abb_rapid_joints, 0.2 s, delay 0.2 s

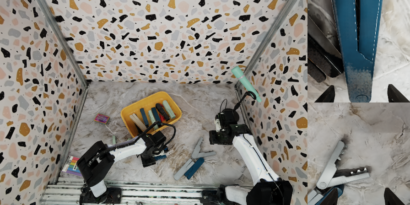R joints 5 76 60 -60 1 5, 262 -291 140, 25 -1 -97, -1 -100 1, 58. L joints -50 101 61 -51 0 22, 183 81 39, -1 1 -100, -95 -30 0, 64. Camera -90 33 986, 57 2 -82, 2 -100 -1
T_ROB_R: MoveAbsJ [4.7,76.3,59.8,-60.5,1.1,4.8], vmax, fine, tool0;
T_ROB_R: g_MoveTo 58.2;
T_ROB_L: MoveAbsJ [-50.3,100.7,61.2,-51.2,0.1,22.2], vmax, fine, tool0;
T_ROB_L: g_MoveTo 64.0;

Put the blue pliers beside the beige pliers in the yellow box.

T_ROB_R: g_MoveTo 59.3;
T_ROB_L: MoveAbsJ [-50.3,102.6,58.7,-46.5,-0.2,22.4], vmax, fine, tool0;
T_ROB_L: g_MoveTo 64.4;
